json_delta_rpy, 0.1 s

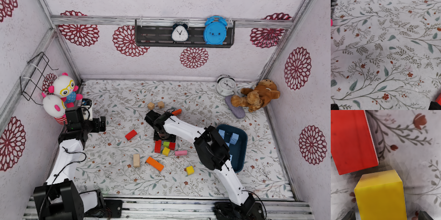R 347 18 16, 23 -8 -97, -13 -99 5, 64. L 356 355 172, 76 -1 -65, -1 -100 0, 89. Camera -146 18 981, 57 1 -82, 2 -100 1

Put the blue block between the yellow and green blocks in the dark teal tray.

{"right": {"grip": 0.72}}
